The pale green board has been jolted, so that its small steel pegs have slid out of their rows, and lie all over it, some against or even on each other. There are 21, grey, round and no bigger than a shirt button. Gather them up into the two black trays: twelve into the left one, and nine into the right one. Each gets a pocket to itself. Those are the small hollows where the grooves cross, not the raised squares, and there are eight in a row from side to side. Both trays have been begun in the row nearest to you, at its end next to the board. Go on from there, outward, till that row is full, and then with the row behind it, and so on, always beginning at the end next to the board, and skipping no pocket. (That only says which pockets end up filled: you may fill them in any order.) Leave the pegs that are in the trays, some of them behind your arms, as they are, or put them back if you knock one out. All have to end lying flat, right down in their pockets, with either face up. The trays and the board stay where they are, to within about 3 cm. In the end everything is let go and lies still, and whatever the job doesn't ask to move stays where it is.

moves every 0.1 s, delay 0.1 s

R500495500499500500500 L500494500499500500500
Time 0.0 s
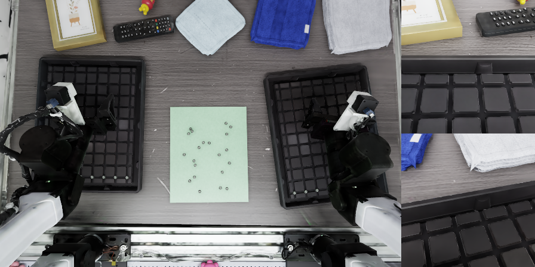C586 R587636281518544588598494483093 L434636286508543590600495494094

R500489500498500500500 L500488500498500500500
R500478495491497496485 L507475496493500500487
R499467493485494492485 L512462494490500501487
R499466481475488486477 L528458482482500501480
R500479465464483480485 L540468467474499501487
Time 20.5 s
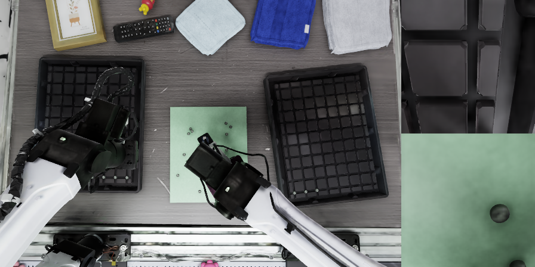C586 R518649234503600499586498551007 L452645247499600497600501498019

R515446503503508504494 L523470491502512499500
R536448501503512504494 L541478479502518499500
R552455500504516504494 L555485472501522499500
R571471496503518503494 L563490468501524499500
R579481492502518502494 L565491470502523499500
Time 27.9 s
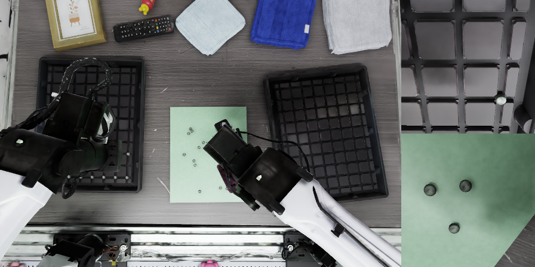C586 R525639240501600499590500544020 L446637247499600497600501498007

R494514501 L497511503
R496511500 L499507504
R497508499 L499503503
R497505499 L499501503
R498504498 L499500501
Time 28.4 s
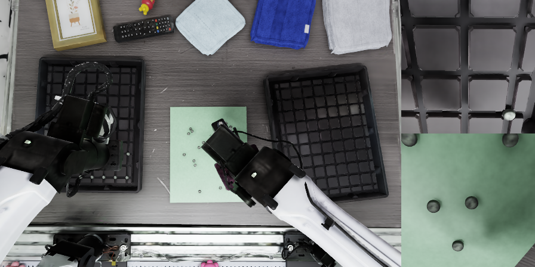C586 R523642241499600501589500545020 L446640247499600498600501499007

R498505498
R499504498
R499504498
R500503498
hold
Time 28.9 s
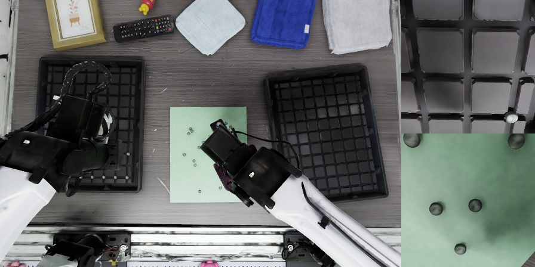C586 R523643241500600500589500545020 L445640247499600499600501499007

hold
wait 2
R499504501 L500503501
R498508501 L500506502
R497512501 L499510502
R496513501 L499512503
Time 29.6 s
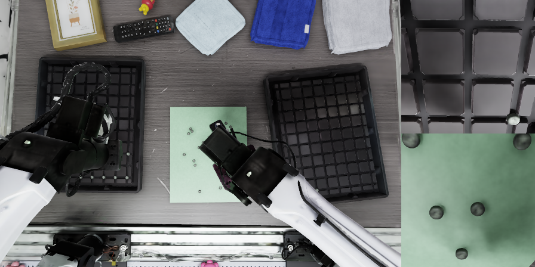C586 R523645241500600500589500546020 L445641247499600499600501499007

R496510501 L499512503
R496507502 L499512503
R497505502 L500509503
R498504502 L500508502
R500503501 L501506502
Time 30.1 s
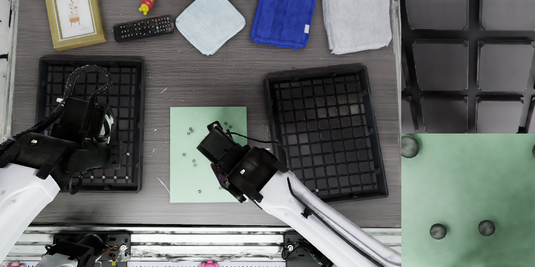C586 R522648241500600500589500546020 L445645248500600499600500499007

R500502501 L501506501
R500502501 L500505501
L500505500
L500504499
R501502500 L500504499
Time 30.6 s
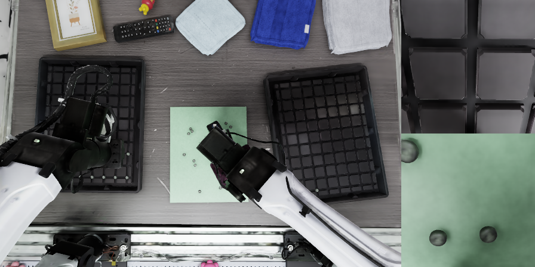C586 R522649241500600500589500546020 L445645248500600500600500499007

R501502500 L500503499
R501502500 L500503499
R500502501 L500502500
R500502501
hold
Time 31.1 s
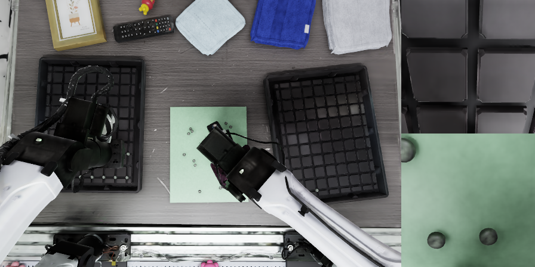C586 R522650241500600500589500546020 L445646248499600499600501499007

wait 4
R500501500
R500500500
R500500500500500500480 L500500501500500500514
R500500500500500500480 L501500500500500500514
R501500499500500499493 L501500501501500500511
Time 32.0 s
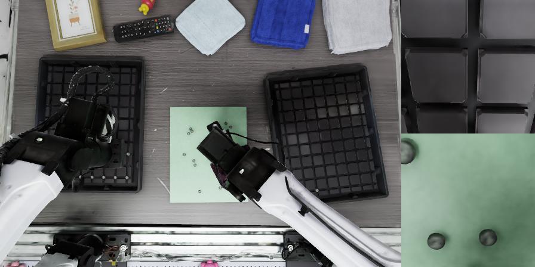C586 R522650241500600500589500546007 L445647248499600499600501499014

R501500499500500499494 L500499501
R501500499500500499494
hold
R501494499 L500495500
R501488499 L500490500
R502476499 L501481499
R503463499500501500494 L502473499500501500500
R511453499501504501494 L512470496501506500500
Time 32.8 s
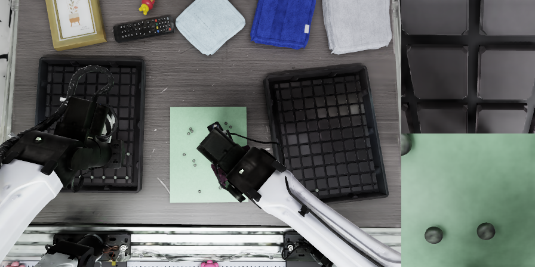C586 R522649240502600499589499546007 L445645248499600498600501499020

R521447497502507502494 L520473490501510500500
R543452492502511502494 L538482477499515501500
R562461488501514501494 L551489470499518501500
R580477482499515500494 L563493466499519501500
R587486478499514499494 L568494466500517500500
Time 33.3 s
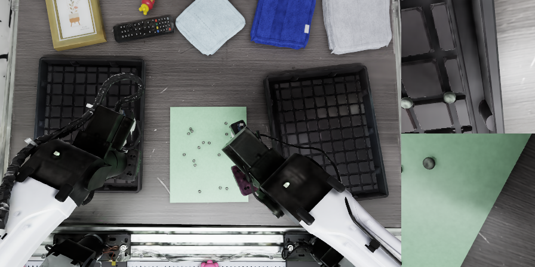C586 R535636238500600501594500535007 L458639242499600499598500479020

R582490479500512500494 L570494467501515500500
R575490480501510501494 L571496468500514500500
R557495485501508501494 L567499469500514501500
R543501487501506501494 L563499470500514501500
R524508491500502501494 L548502477500513501500
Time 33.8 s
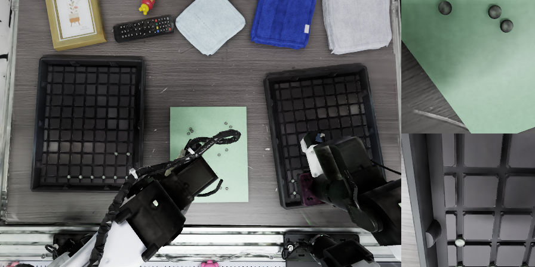C586 R567635231501600500599499511007 L488638227500600500587500451020

R511512495501500501494 L536506482500513501500
R502509501503498502494 L518512490500509502500
R499507505504498502494 L510516496500506501500
R499502506504498502494 L505514500500503500500
R499499506503499502494 L503513500
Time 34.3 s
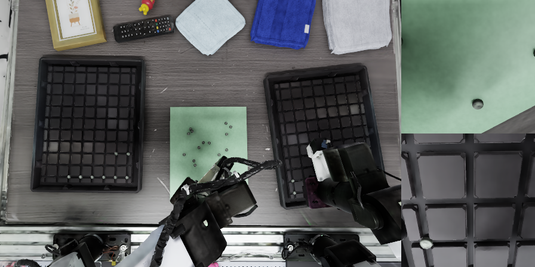C586 R571640228501600497600499510007 L499641222499600499580500439020

R500497504503499502494 L500511498
R500496503 L499509498
R500496502 L498506498
R499496502 L498505497
R499496502 L497505497
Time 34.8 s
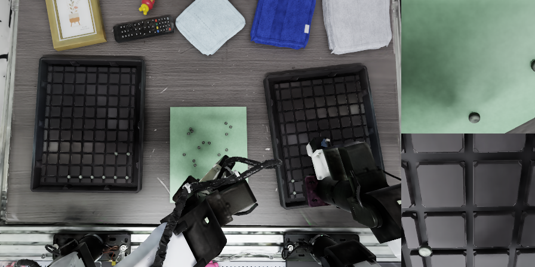C586 R571641228501600499600499510007 L500643222500600500579500439020

R499496501 L497505497
R499497501 L498505497
R499498501 L499503498
L500502498
L500500499
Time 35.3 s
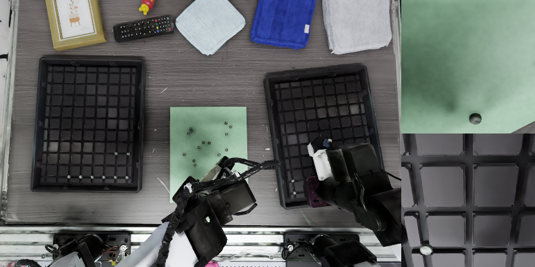C586 R571640229500600501599500511007 L500644221499600499579500438020

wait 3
R500503500 L501504500
R501507501 L502507500
R501511501 L503511500
R501515500 L503512501
R501515500 L504511501
R501513501 L504509501
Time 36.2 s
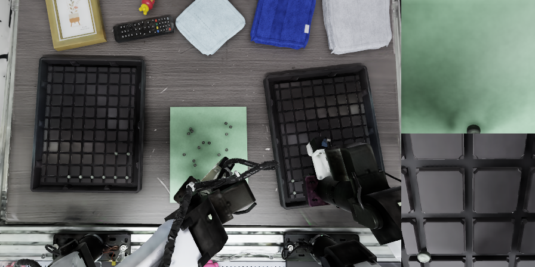C586 R571642229500600501599500510007 L500647221498600499578501438020

R501510502 L504507501
R500509501 L503505501
R500508500 L502504501
R500508499 L502503501
R500507498 L501503501
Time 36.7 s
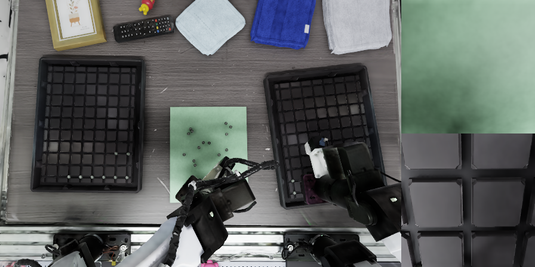C586 R572644230500600501599500510007 L501650221499600499578501438020

R500507498 L500503500
R500506498 L500502500
R500505498
R501505498
R501505497
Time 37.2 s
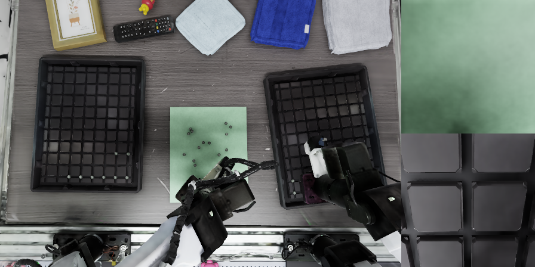C586 R571645230500600502599500510007 L501650221499600499578501438020

R501504498
R500502499
hold
hold
hold
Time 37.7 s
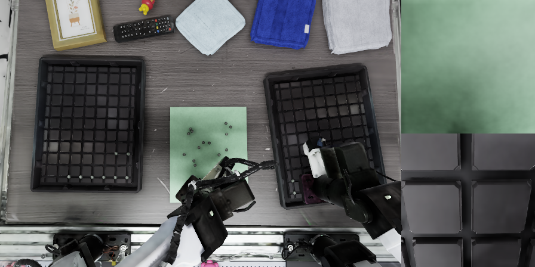C586 R572646229500600501599500510007 L501650221499600499578501438020

hold
R500500499500500499514 L500500500501500500480
R500500499500500499514 L500500500501500500480
R501500500500500499511 L500500500500500500493
L500500500500500500494
L499500501500500500494
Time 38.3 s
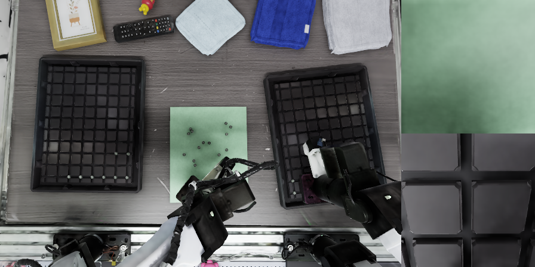C586 R572646229500600501599500510019 L501650221499600499578500438007

hold
R500495500 L499494500
R500490499 L500488500
R499481500 L498476501
R498472501500499500500 L499464502500499500494
R487468502502491501500 L491454507501493499494
R477470499501483500500 L480449510502488498494
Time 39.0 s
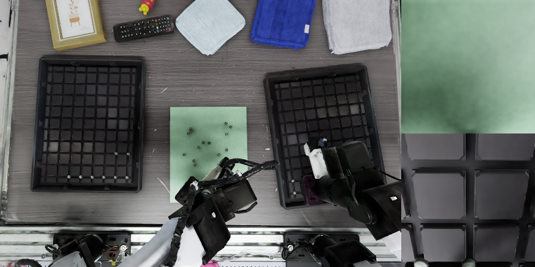C586 R571642229500600499599500512019 L500647221497600498578501438007

R457480492500473500500 L455457516502481499494
R442487490500468500500 L437467522501477500494
R429493489499466500500 L420481525500474501494
R421495491500467500500 L413490525499475502494
R421495494501468501500 L417494524500476501494
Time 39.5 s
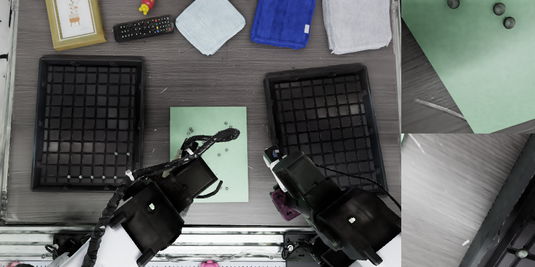C586 R549637225501600498585500552019 L481635230499600499593500463007

R422495496502468502500 L425494523501479500494
R438500499502470503500 L443498518501482500494
R452504501502470503500 L457502513501484500494
R473510502502477502500 L475508506501490500494
R483513504502483502500 L488511504502495500494
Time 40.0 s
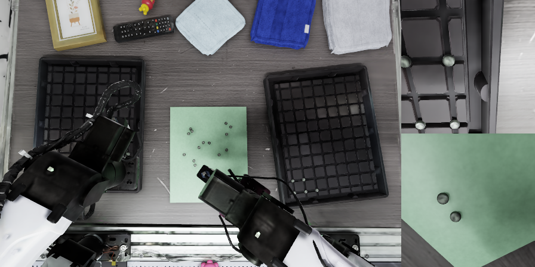C586 R524639222502600498556500583019 L455636238499600497600501496007

R490511505502490502500 L496510504503498499494
R493511505502494502500 L499508506504499499494
R497508503501496501500 L499504506503499499494
R498505502 L499501505
R498503502 L498499505
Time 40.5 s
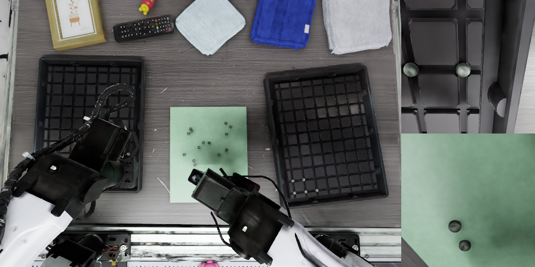C586 R521643223500600499548501588019 L454640238499600498600501498007

R499502502 L498499503
R500502501 L498499503
R500502501 L498499502
R501502501 L498499502
L499499501
